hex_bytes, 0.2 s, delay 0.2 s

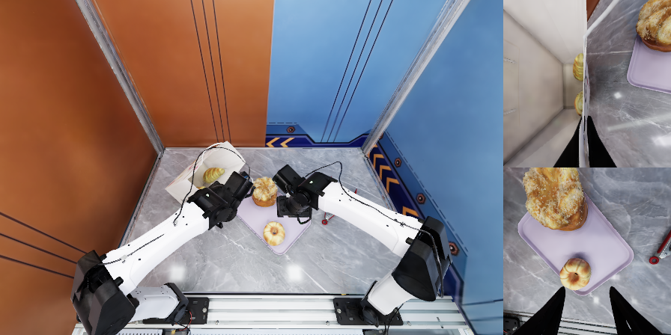R 130 649 338, -8 96 25, 100 7 4, 61. L -124 582 375, -29 64 71, 61 70 -38, 2. Camera 793, 0 76 64, 100 0 0

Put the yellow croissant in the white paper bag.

7E68BD8A573E85BA0475081F7457C171879D65DFFF
